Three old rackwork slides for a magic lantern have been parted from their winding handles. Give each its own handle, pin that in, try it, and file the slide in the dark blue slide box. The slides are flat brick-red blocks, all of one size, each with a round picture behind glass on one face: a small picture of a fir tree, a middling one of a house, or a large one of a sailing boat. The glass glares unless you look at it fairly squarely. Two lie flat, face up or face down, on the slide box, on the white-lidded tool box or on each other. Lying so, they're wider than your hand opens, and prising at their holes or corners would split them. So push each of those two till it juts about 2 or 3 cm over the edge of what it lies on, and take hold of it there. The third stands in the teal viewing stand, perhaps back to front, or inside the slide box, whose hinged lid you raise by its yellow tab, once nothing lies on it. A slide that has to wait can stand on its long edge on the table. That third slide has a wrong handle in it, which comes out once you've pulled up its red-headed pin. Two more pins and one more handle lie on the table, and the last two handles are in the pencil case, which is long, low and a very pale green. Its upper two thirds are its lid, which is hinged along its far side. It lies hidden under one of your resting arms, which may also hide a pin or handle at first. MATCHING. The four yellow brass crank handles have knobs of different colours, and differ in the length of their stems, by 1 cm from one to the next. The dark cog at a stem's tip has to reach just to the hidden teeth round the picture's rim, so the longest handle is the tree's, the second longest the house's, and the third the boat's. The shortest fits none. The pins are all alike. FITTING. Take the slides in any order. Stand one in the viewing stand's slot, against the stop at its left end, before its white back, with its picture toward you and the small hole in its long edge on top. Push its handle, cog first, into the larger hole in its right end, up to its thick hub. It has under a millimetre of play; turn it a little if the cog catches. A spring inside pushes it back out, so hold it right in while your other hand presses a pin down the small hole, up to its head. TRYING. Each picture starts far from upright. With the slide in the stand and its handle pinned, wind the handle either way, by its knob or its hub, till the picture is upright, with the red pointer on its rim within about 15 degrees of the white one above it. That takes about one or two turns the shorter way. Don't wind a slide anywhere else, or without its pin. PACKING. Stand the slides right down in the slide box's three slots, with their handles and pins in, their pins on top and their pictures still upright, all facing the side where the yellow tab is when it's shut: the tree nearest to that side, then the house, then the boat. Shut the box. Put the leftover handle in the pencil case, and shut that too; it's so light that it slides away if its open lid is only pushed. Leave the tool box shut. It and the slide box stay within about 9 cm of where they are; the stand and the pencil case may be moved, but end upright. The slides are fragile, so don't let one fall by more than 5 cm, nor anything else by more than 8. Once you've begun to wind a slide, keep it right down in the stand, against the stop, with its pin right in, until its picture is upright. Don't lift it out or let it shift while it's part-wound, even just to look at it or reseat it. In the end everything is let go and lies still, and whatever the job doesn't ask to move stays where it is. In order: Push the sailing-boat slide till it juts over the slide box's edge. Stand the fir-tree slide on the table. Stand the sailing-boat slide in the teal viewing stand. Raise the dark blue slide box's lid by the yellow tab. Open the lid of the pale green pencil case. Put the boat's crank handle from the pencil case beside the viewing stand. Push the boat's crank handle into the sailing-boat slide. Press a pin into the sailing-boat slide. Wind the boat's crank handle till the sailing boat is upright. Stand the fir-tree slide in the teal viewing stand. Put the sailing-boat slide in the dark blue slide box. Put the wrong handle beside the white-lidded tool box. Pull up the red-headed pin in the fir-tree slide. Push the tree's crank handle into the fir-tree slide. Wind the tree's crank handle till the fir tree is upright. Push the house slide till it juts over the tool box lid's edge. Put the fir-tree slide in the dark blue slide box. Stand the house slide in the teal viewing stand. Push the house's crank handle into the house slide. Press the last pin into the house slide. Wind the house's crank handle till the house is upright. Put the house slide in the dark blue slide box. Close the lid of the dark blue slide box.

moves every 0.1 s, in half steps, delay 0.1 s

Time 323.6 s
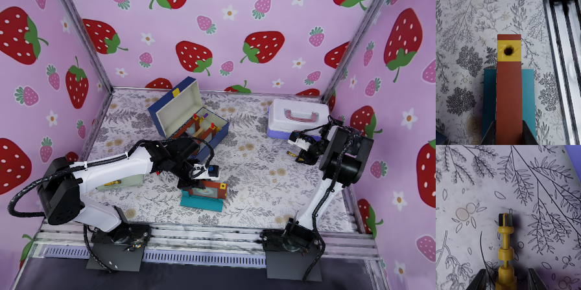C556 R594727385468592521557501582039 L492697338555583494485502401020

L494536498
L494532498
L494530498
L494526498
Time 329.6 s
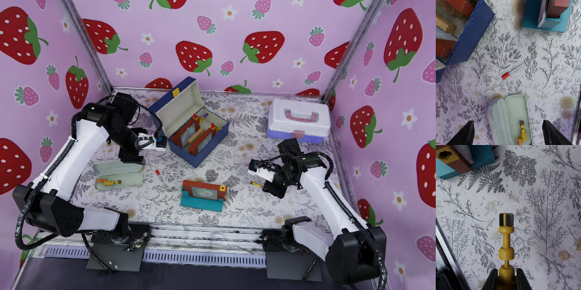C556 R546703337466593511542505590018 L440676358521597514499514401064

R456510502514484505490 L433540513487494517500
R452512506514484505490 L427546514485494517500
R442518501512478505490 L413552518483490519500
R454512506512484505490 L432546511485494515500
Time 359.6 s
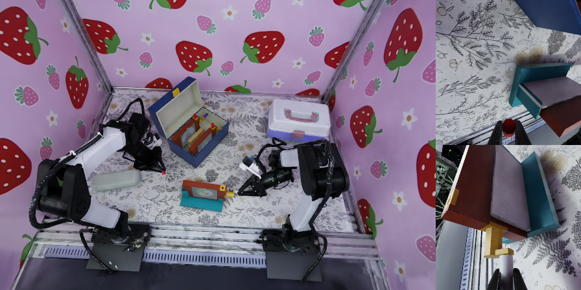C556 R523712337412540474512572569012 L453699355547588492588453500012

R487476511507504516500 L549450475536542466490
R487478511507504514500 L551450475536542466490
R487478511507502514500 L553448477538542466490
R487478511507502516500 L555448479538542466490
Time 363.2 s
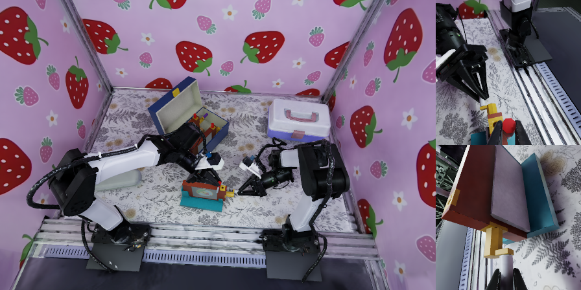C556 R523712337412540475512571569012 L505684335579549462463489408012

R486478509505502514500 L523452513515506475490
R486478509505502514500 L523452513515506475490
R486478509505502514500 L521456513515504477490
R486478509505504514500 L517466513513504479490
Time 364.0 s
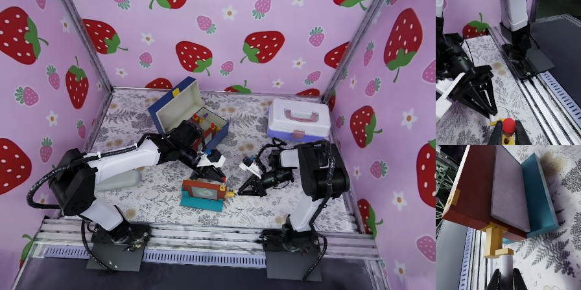C556 R523712337412540475512571569012 L509678336583542462459500409011

R486478509505502514500 L494506498
R486478509505502514500 L494506496
R486478509505502514500 L494506496
R486478509505502514500 L494506496
R486478509505502514500 L494506496
R486478509505502514500 L494508498
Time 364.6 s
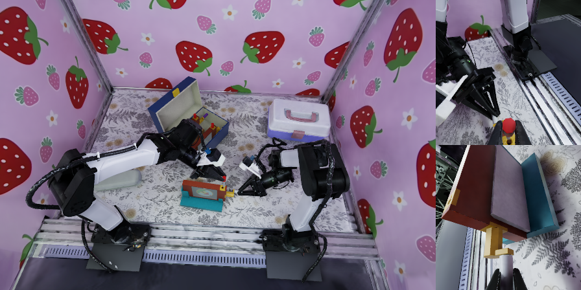C556 R523712337412540475512571569012 L509677336583541463459501409011

R486478509505502514500 L496508498
R486478509505502514500 L498508498
R486478509505502514500 L498506498
R486478509505502514500 L500504498
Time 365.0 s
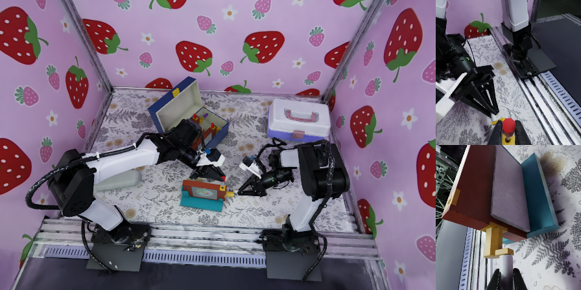C556 R523712337412540475512571569012 L508678336583542463459500409011

R486478509505502514500 L500504498
R486478509505502514500 L500504498
R486478509505502514500 L500504498
R486478509505502514500 L500506500
R486478509505502514500 L500508502
R486478509505502514500 L500510502
R486478509505502514500 L500512504
R486478509505502514500 L500510504
R486478509505502514500 L502506506
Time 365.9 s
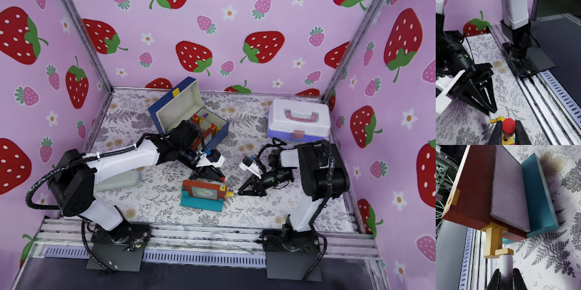C556 R523712337412540475512571569012 L508679336582543463460498408011

R486478509505502514500 L504504506
R486478509505502514500 L504504506
R486478509505502514500 L504504506
R486478509505502514500 L504504506
R486478509505502514500 L504504504
R486478509505502514500
R486478509505504514500
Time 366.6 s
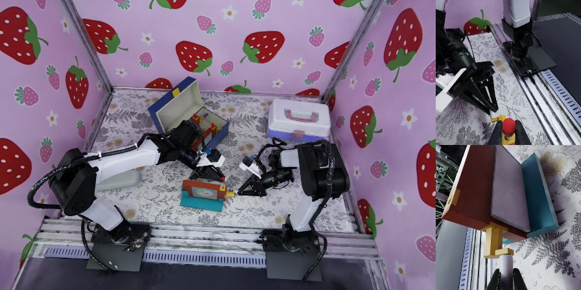C556 R523712337412540475512571569012 L508680336583543463460498408011

R486478509505504514500
R486478509505502514500 L500502500
R486478509505502514500 L500506500
R486478509505502514500 L500510498
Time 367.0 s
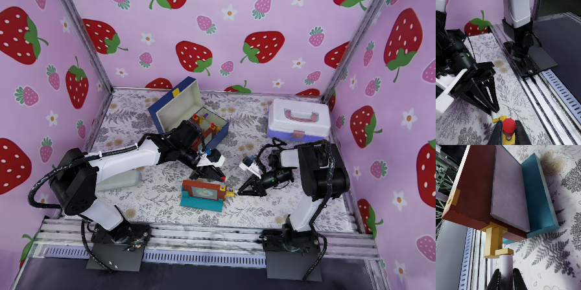C556 R523712337412540475512571570012 L508680337583543463460499408011

R486478509505502514500 L500512498
R486478509505502514500 L498514496
R486478509505502514500 L498514496
R486478509505502514500 L500512498
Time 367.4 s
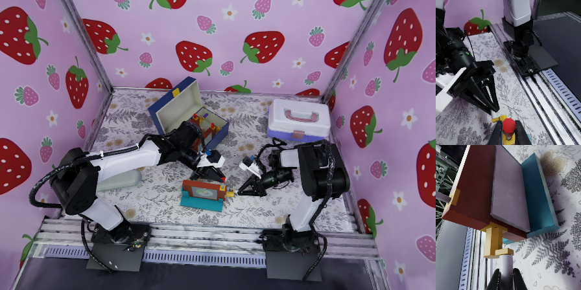C556 R523712337412540475512571570012 L508681337583542463460499408011

R486478509505502514500 L500508498
R486478509505502514500
R486478509505502514500
R486478509505502514500
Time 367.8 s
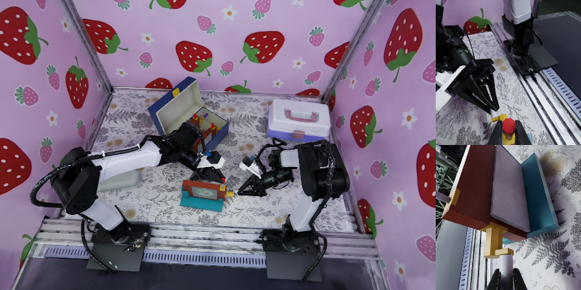C556 R523712337412540475512571570012 L508682337583542463460499408011

R486478509505502514500
R486478509505502514500
R486478509505502514500
R486478509505502514500
R486478509505502514500
R486480509505502514500 L500506500502500500490
R487480511505502514500 L500516500
R485482511505500514500 L500522500
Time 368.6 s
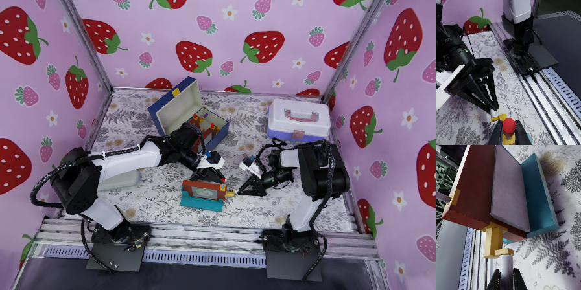C556 R523712337412540475512571570012 L508683336583542463460499409011

R485482513505500516500 L502528502
R485482513505500516500 L502530502
R487482513503502514500 L502530502
R487482513505502514500 L502530502
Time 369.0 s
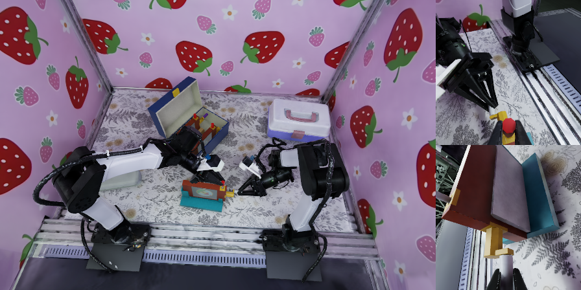C556 R523712337412540474512571570012 L508687336583542463460499409011

R487482513505502514500 L502530502
R487482513505502514500 L502524502
R487482513503502514500 L502516502
R487482511503502514500 L500514500
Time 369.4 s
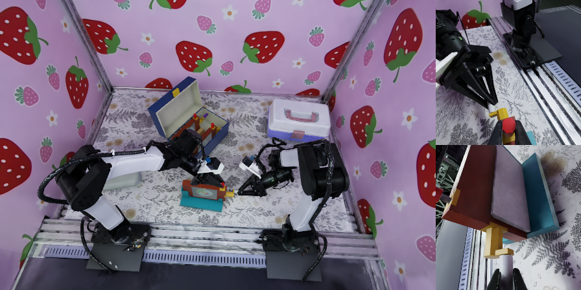C556 R523712337412540474512571570012 L508691336583542463459500409011

R487482513505502514500 L500516502
R487482513505502514500 L494526502498496508490
R487482513505502514500 L492532504497494512490
R487482513505502514500 L488536505497494516490
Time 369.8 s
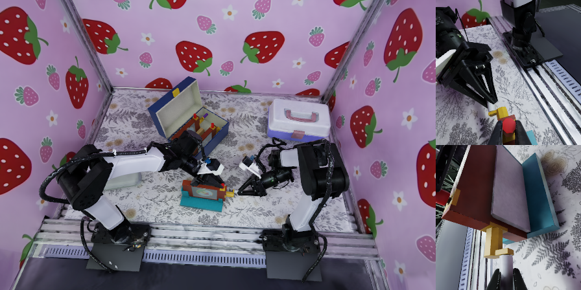C556 R523712337412540474512571570012 L508692336583542463460500409011

R487482513505502514500 L488536505497492516490
R487482513505502514500 L486540505495492518490
R487482513505502514500 L484546505493492520490
R487482513505502514500 L480550503493490522490
R487482513505502514500 L478556503491490524490
R487482513505502514500 L476560503491490526490
R487482513505502514500 L476560503491490526490
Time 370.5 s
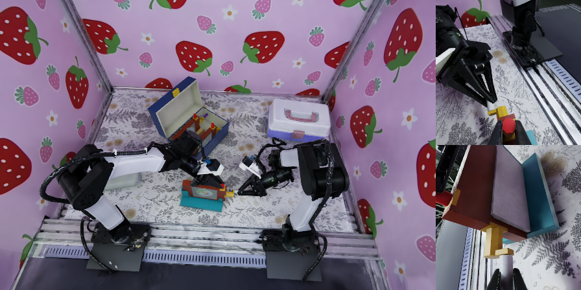C556 R523712337412540474512571570012 L508693336583542463459500409011

R487482513505502514500 L476560503491490526490
R487482513505502514500 L476558503491490526490
R487482511503502514500 L476558503491490526490
R487482513505502514500 L476560503491490526490
R487482513505502514500 L478558503491490526490
R487482513505502514500 L478558503491488526490
R487482513505502514500 L476560503491488526490
R487482513503502514500 L476558503491488526490
R487482513505502514500 L478558503491488528490
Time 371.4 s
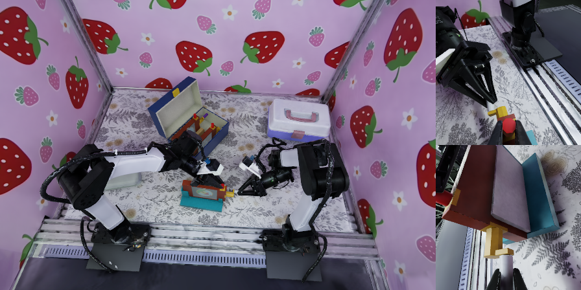C556 R523712337412540474512571570012 L508693336583541463459500409011

R487482513505502514500 L478560503491488528490
R497494510504500506500 L478560503491488528490
R506506510506500498500 L478558503491488528490
R506518506 L476560503491488528490
R504528500504498496500 L476560503491488528490
R501532490502498496500 L478558503491488528490
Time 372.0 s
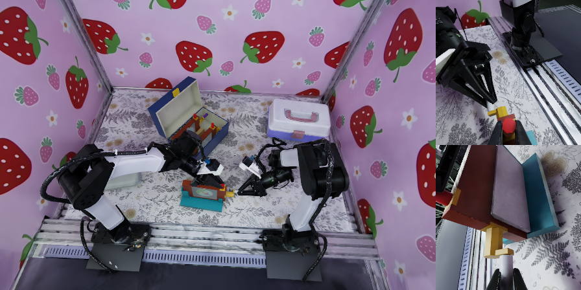C556 R523712337412540474511570570012 L508693336583541463459500409011

R501532480500498496500 L478560503491488528490
R501526474498498496500 L476558503491488528490
R500520468494498496500 L478558503491488528490
R498512462492498496500 L478558503491488528490
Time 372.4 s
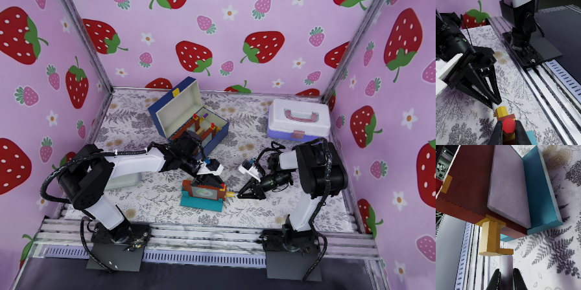C556 R523715335412540473511571570012 L508693336583541463459500409011

R498504458490500499500 L476560503491488528490
R498492456488500499500 L478558503491488528490
R498484456486500499500 L478558503491488528490
R496478466488500501500 L478560503491488528490
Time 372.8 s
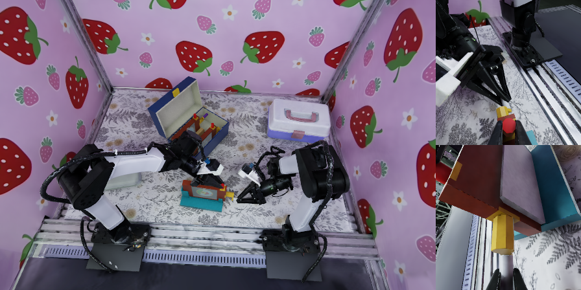C556 R522714330411537473510573568012 L508693336583541463459500409011

R496472470488500501500 L476558503491488528490
R499472482494500500500 L478560503491488528490
R502470492498500500500 L478558503491488528490
R504472502502500500500 L478558503491488528490
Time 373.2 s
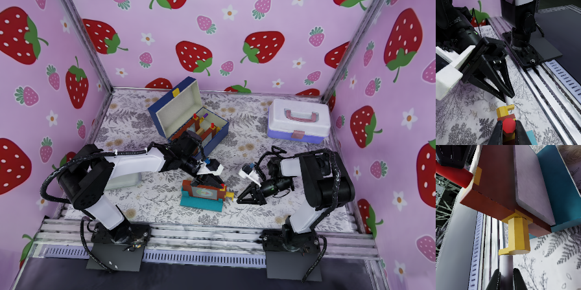C556 R522711329411537473510573568012 L508693336583541463459500409011

R505472510502502500500 L478558503491488528490
R505474518504502502500 L478558503491488528490
R505476526504502504500 L478560503491488528490
R506482530506502504500 L478560503491488528490
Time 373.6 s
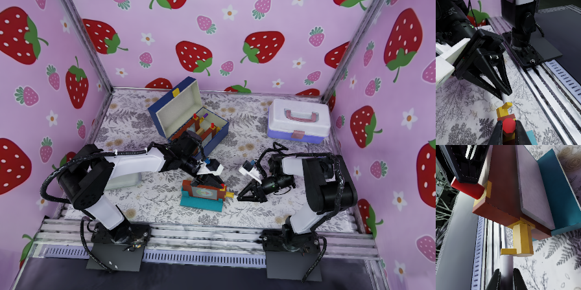C556 R522707331411538474511572569012 L508693336583541463459500409011

R506486534508502504500 L478558503491488528490
R508496536510500501500 L478558503491488528490
R508502540512500499500 L478560503491488528490
R510512542514500499500 L478560503491488528490
